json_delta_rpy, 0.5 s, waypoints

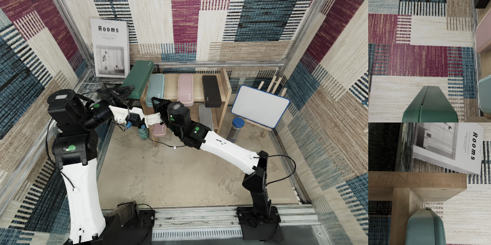R 372 173 444, 82 57 -3, 1 3 100, 19. L 291 221 568, 76 -65 -1, -2 0 -100, 26. Camera -106 58 904, 62 -1 -79, -3 -100 -1

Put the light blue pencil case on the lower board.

{"right": {"position": {"x": 1.0, "y": 1.1, "z": 6.5}, "rotation": {"roll": 0.4, "pitch": 0.1, "yaw": 0.7}, "grip": 0.00}, "left": {"position": {"x": -0.1, "y": -0.1, "z": -0.1}, "grip": 0.00}}
